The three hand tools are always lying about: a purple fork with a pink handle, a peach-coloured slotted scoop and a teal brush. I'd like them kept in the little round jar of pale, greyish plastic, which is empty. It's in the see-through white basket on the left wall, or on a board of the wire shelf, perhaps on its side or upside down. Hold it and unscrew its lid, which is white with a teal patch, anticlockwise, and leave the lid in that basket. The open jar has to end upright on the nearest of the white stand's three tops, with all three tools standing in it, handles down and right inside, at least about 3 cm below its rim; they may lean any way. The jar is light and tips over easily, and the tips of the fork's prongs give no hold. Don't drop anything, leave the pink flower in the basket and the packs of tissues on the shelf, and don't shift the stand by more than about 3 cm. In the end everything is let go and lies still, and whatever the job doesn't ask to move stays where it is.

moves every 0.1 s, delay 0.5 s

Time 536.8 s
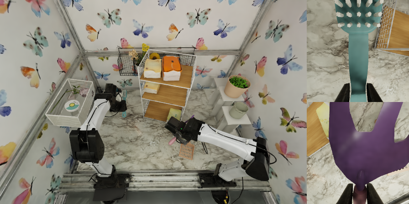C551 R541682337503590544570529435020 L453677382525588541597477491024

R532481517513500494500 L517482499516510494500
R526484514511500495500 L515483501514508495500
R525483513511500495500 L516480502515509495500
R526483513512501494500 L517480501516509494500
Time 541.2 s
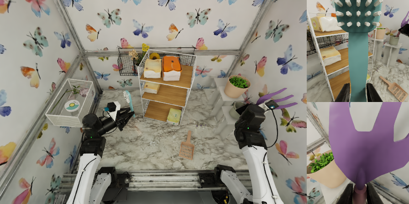C551 R633633352569513571563535431020 L476632347581499559559500419024

R496505509504499500500
R497504508504499500500
R497503508504499500500
R497503508504499500500
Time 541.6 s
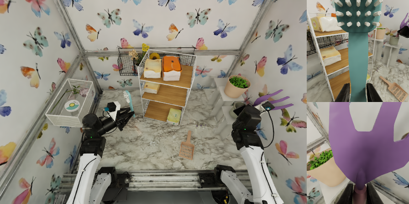C551 R632635353570512571564536432020 L476631347581499559559500419024

R497503507504499500500
R498501507504499500500
R498501507503499500500
R498501507503499500500
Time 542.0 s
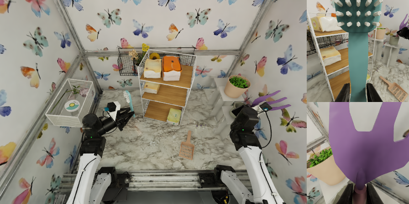C551 R632637353570511571564536432020 L476632347581499559559500419024

R498501507503499500500
R498501506503499500500
R499500504
R499498502
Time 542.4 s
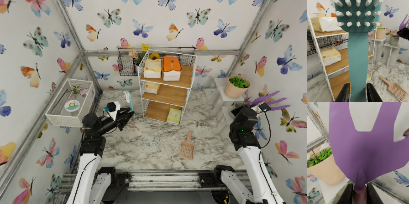C551 R631637353570511571564536432020 L476631347581499559559500419024

hold
hold
hold
hold
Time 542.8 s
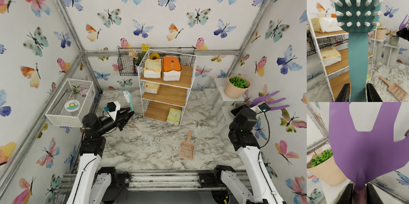C551 R631637354569509571564537433020 L476631347581499559559501419024

hold
hold
hold
hold
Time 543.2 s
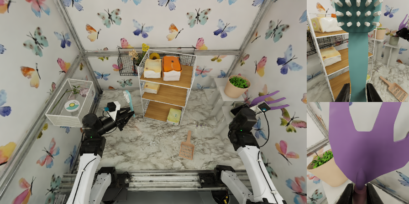C551 R631637355569508572564538434020 L476631347581499559559501419024

hold
hold
R500501500500500500518
R500501500500500500518
R500501500500500500512
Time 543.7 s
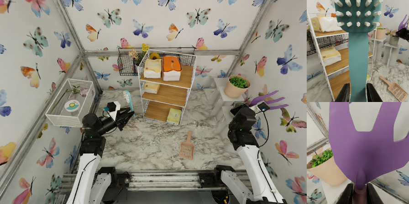C551 R631637355569508572564538433020 L476631347581499559559500419024

hold
hold
hold
hold
hold
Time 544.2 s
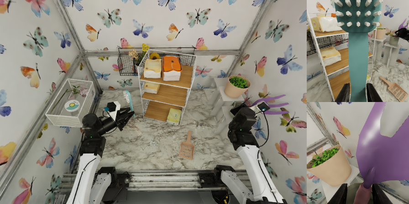C551 R631637355569508572564538433037 L476631347581499559559500419024

R497499497
R494497494
R485494484
R479493475
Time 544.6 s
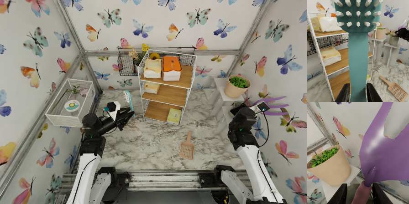C551 R631638355569508572564538433037 L476631347581499559559500419024

R476494469497501500500
R477497466495502499500
R482500474491500495523
R486502482488498492523
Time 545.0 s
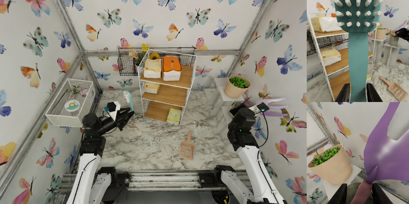C551 R629637355568507573565538435037 L476631347581499559559500419024

R490505491485494488512
R488505496483490485500
R485505501483486483500
R480506504483483482500
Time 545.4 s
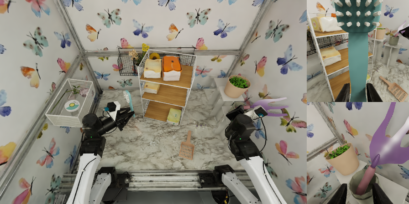C551 R618633347564505577569540440043 L476631347581499559559500419024

R478506505483482481500
R476508506483481481500
R476510506483481481500
R476510505484480481500
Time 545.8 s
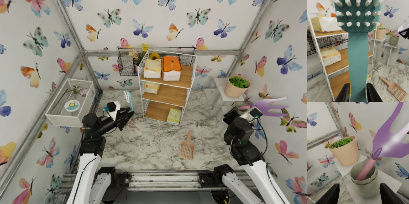C551 R614635344560509580576526440060 L476631347581499559559500419024

R475511505484480481500
R475511504485480480500
R474512503485480480500
R475513503485480480500
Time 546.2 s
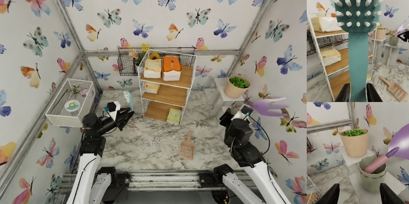C551 R608638346548513587587505451060 L476631347581499559559500419024

R475514503485480480500
R475515503486479480500
R475515503486479481500
R475514502487479481500
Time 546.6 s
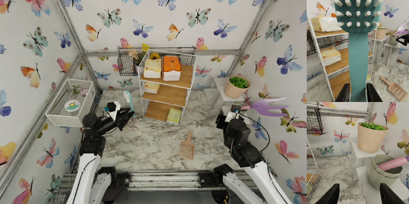C551 R601642348534519592594484469060 L476631347581499559559500419024

R474515501487479481500
R474515500487478481500
R476514499488478481500
R477513499489478482500
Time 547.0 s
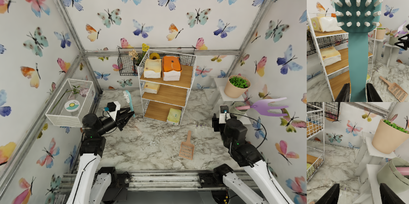C551 R594647349521528594593464489060 L476631347581499559559500419024

R476513498489478482500
R476513498489478482500
R477514497489478482500
R479514496489478483500
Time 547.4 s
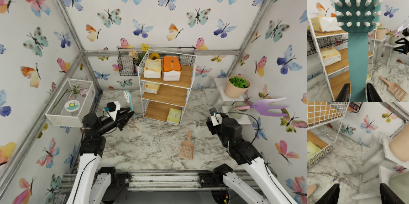C551 R587653350509538592585448513060 L476631347581499559559500419024

R479515495489477483500
R479515494489477483500
R480516494489477483500
R481516493489477484500
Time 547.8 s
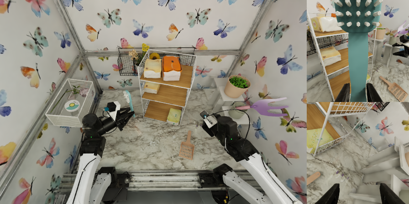C551 R581659351499548588570438535060 L476631347581499559559500419024

R482516493489477484500
R482516492489476484500
R483516491489476485500
R484516491489476485500
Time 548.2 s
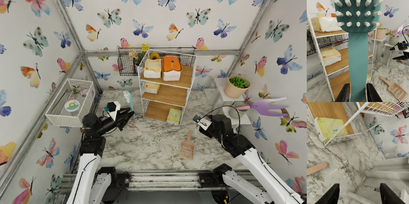C551 R576665350492559580550433555060 L476631347581499559559500419024

R486517490489476485500
R486516490489475485500
R487516490489475486500
R488517490488475486500
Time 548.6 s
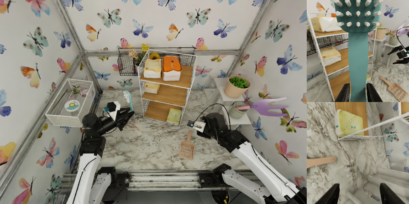C551 R571672350487570570526434571060 L476631347581499559559500419024

R489518489488475486500
R490518488487475486500
R492518488487475486500
R493518488487475486500
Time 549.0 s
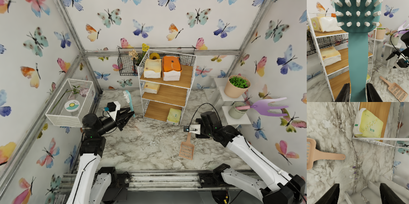C551 R567679349485580558501442581060 L476631347581499559559500419024

R495518488487475486500
R496518488486475486500
R497518488486475486500
R498517488486476486500
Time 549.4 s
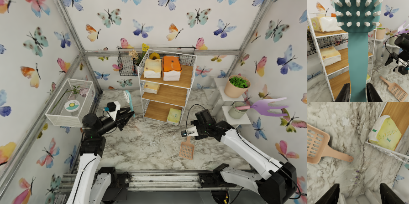C551 R564686347486588545475453585060 L476631347581499559559500419024

R500511488489482490500
R502510488489483490500
R504509489490484491500
R503509490489485490500
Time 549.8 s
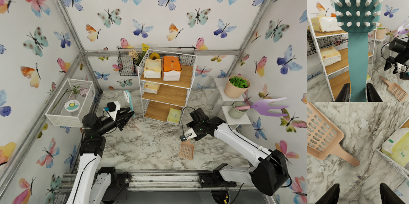C551 R562692347491594532451467581060 L476631347581499559559500419024

R504507490491488492500
R505506490491489492500
R506506490491488492500
R506508490490488491500
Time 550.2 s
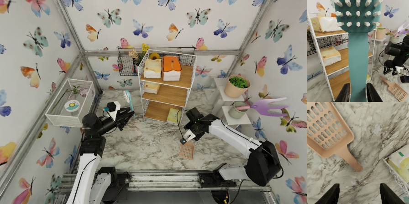C551 R561697346495597524435479573060 L476631347581499559559500419024

R506508490490488491500
R506505489491491492500
R506501489492494494500
R506499490493496496500
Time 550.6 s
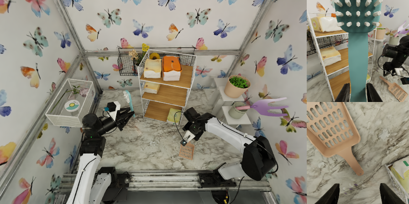C551 R561700346499598519427486567060 L476631347581499559559500419024

R505499490494497497500
R505500490494497497500
R506500489494498497500
R505500490494498497500
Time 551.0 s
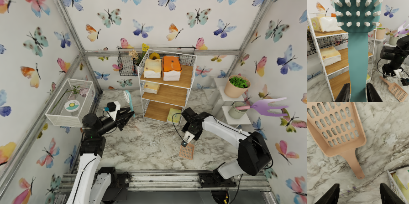C551 R561702346502599514421493561060 L476631347581499559559500419024

R504500492495499497500
R503500495497500498500
R502500496
R501500498
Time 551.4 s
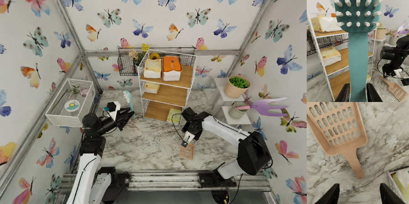C551 R561702345503599514420494559060 L476631347581499559559500419024

hold
hold
hold
R500502500499498499500
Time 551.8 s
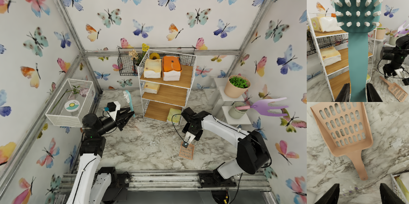C551 R562702343505599510419498558060 L476631347581499559559500419024

R501504500498496498500
R500504500498496498500
R500503500498497498500
hold
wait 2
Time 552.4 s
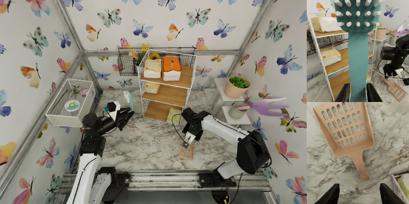C551 R563702343506599509419500558060 L476631347581499559559500419024

hold
hold
hold
hold
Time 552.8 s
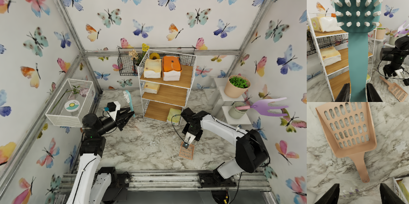C551 R563703343507600507417502556060 L476631347581499559559500419024

hold
R501506502
R501513503500501500500
R502526505501502501500
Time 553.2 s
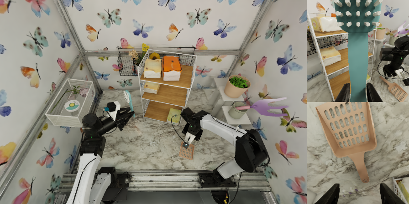C551 R562703343507600507417502556060 L476631347581499559559500419024

R504537507501503501500
R504541507501503501500
R503539509502503501500
R501530510504502502500
R500524509504502502500
R501516508504501502500
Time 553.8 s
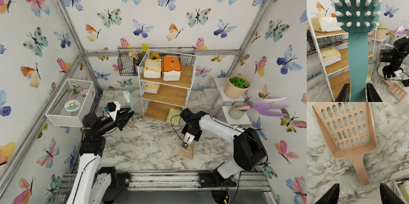C551 R562705343507600506417503555060 L476631347581499559559500419024

R501511506503501502500
R503507503502502502494
R503506502501502501494
R504506500500502501488
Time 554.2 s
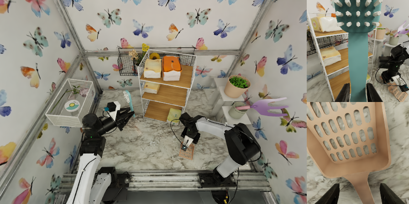C551 R563718343509600504417505556060 L476631347581499559559500419024

R504506500500502500488
R504505500500502500488
R503504499500501500488
R502503499500501500488
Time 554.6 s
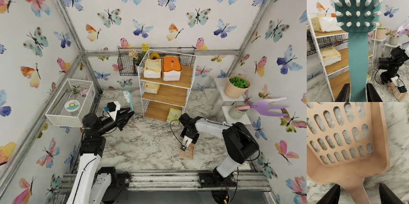C551 R563720345507599507417502556056 L476631347581499559559500419024

R501502500500500501488
R500502500500500501488
R500501499500500500494
R500501499500500500494
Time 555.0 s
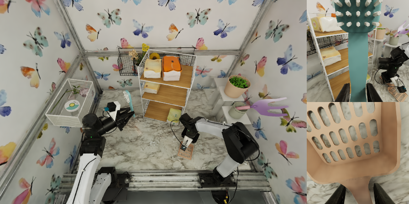C551 R563721345508599507418502557039 L476631347581499559559500419024

R500501499500500500494
R500501500500500500504
hold
hold
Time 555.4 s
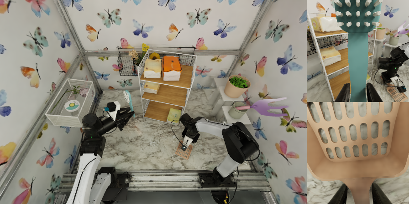C551 R564721345508599507418502557036 L476631347581499559559500419024

R500493500
R500485499
R500472499
R499458499
R498457501
R499465500
R502480495
R502487494
R500488497
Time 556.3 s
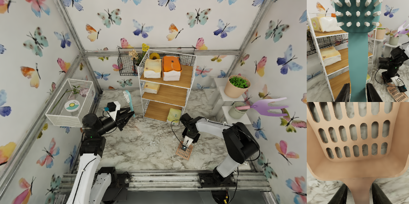C551 R564719345508599506418503557036 L476631347581499559559500419024

R499488499
R499488500
R499488501
R498489501
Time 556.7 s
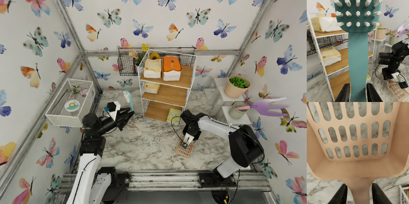C551 R564712346507599508418502557036 L476631347581499559559500419024

R498492501
R500496500
hold
hold
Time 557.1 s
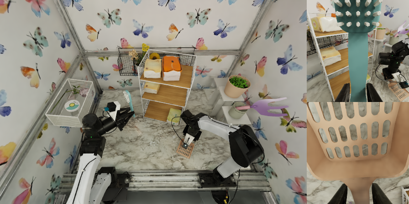C551 R564712344508599506418503557036 L476631347581499559559500419024

hold
hold
R499495503503503502500
R498490504505506503500
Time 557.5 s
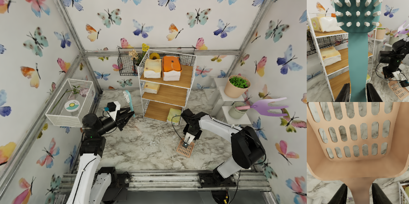C551 R564709345508599507418502557036 L476631347581499559559500419024

R497481506509511506500
R497474508512515508500
R499470509513518510500
R500468509513520511500
R501469509513521512500
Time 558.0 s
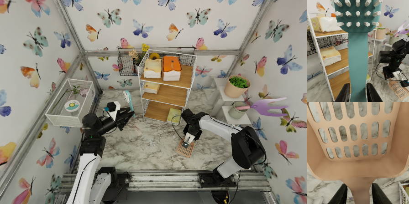C551 R564708345507599507418502558036 L476631347581499559559500419024

R502469510513522513500
R503468510513522513500
R504468511513522514500
R505467512513522514500
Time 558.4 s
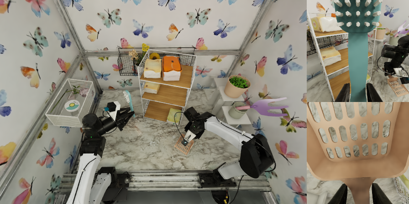C551 R563701346502598517425490566036 L476631347581499559559500419024

R505466513514522515500
R506464513514522515500
R507463513514522516500
R508462515515522516500
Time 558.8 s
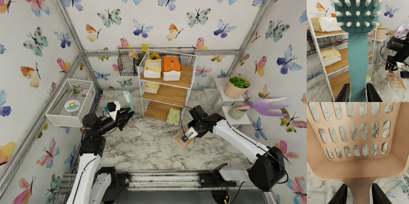C551 R564689348495594533444470577036 L476631347581499559559500419024

R509462515515522517500
R510462515516522517500
R511460516517522517500
R512458516517522517500
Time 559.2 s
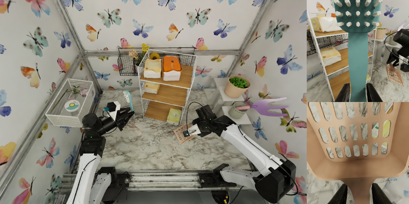C551 R567679348491589545465455582036 L476631347581499559559500419024

R513456517518522518500
R514456517518522518500
R515456516518522518500
R516456516519522518500
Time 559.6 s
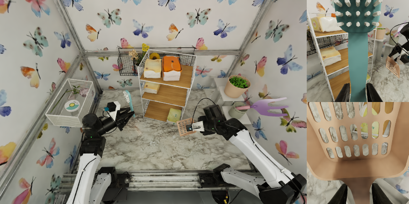C551 R571669349490582557489442581036 L476631347581499559559500419024

R517456516519522518500
R518455515520522519500
R519454515520522519500
R521454515521522519500
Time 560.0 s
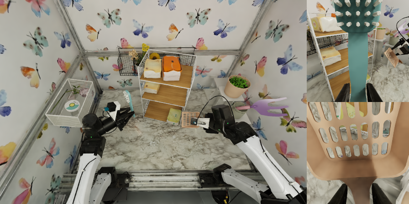C551 R576659350493573568514433573036 L476631347581499559559500419024

R522454515521523518500
R522454514521523518500
R523454513521522518500
R525454513522522518500
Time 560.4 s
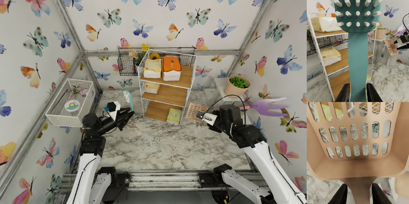C551 R582651350499563577537429559036 L476631347581499559559500419024

R526455512522523518500
R524456512523522518500
R525456512523522518500
R527457511524523518500
